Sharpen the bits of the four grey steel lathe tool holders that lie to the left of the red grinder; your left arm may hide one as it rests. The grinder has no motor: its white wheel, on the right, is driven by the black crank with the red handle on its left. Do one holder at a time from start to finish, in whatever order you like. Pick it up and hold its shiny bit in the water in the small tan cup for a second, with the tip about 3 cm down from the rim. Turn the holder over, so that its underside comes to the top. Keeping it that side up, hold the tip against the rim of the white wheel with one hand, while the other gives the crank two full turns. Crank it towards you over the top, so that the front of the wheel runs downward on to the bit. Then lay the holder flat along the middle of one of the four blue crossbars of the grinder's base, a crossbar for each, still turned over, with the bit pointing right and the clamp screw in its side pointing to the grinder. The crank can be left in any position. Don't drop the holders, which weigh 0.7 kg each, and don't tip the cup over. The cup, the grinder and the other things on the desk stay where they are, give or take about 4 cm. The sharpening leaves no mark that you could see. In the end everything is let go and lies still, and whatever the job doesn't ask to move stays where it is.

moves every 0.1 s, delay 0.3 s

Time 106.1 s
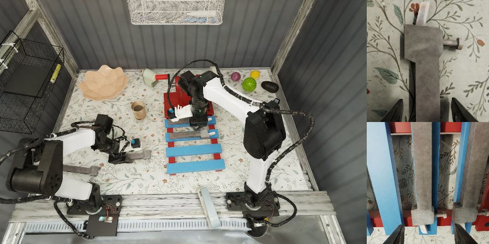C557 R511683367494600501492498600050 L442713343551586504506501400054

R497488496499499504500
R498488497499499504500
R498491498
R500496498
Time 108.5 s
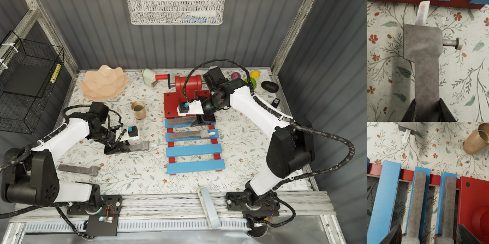C557 R505672366438579506479476595058 L442696345551586502514494401024

R486489502506492520500 L511447512489485488490
R485487502507491522500 L511446514488483487490
R484484502508490525500 L511447514486481487490
R484482501509490528500 L510453516484479486490
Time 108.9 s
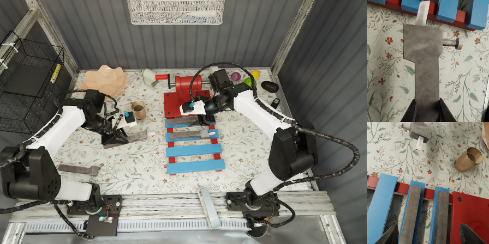C557 R503670366425567505478469592062 L442683350553585501527484405024

R484480501509489530500 L511459518484478486490
R484478501510489530500 L511466516483477485490
R485477502509489529500 L511469516483477485490
R488481501507491524500 L511469517483477485490
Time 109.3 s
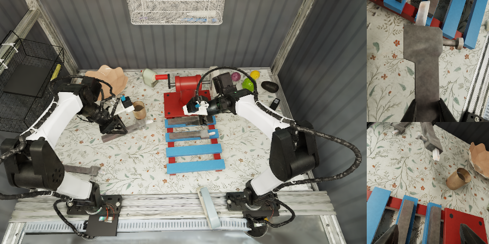C557 R500668366413549503479459589062 L443674355556583498542470414024

R491485501505492519500 L511468519484477485490
R493492501502494512500 L512467520485476485490
R495498502500496507500 L512467520485476485490
R497503501498498503500 L511467519484476485490
